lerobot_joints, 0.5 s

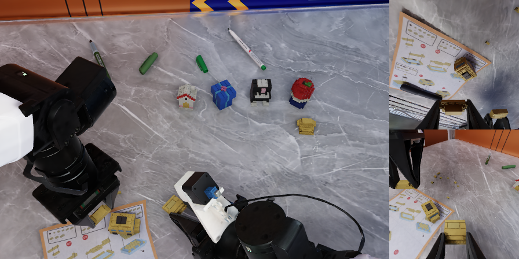R joints 56 91 27 39 5 3, 239 19 86, 58 70 -42, 77 -64 0, 26. L joints -28 94 71 -68 13 -76, 234 143 102, -11 -18 -98, 75 -66 3, 34. Camera -13 17 703, 54 -2 -84, -1 -100 2
{"right_j1.pos": 55.9, "right_j2.pos": 91.1, "right_j3.pos": 26.6, "right_j4.pos": 39.2, "right_j5.pos": 4.8, "right_j6.pos": 2.8, "right_grip.pos": 28, "left_j1.pos": -27.9, "left_j2.pos": 93.8, "left_j3.pos": 70.9, "left_j4.pos": -67.8, "left_j5.pos": 12.7, "left_j6.pos": -75.6, "left_grip.pos": 37}

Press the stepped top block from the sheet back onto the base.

{"right_j1.pos": 55.9, "right_j2.pos": 91.1, "right_j3.pos": 26.6, "right_j4.pos": 39.2, "right_j5.pos": 4.8, "right_j6.pos": 2.8, "right_grip.pos": 0, "left_j1.pos": -31.5, "left_j2.pos": 105.1, "left_j3.pos": 86.4, "left_j4.pos": -74.6, "left_j5.pos": 14.8, "left_j6.pos": -80.1, "left_grip.pos": 25}
